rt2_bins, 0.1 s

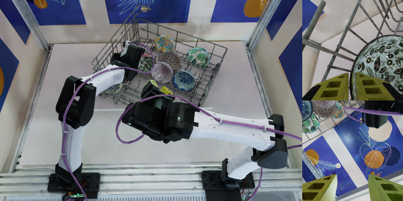R 225 -29 355, 96 -2 -27, 17 82 54, 35. L 530 154 152, 77 44 -46, 7 -78 -62, 6. Camera -179 -4 938, 52 0 -86, -2 -100 -1

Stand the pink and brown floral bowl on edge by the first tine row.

0 128 128 128 128 128 128 157 128 125 130 139 129 124 255
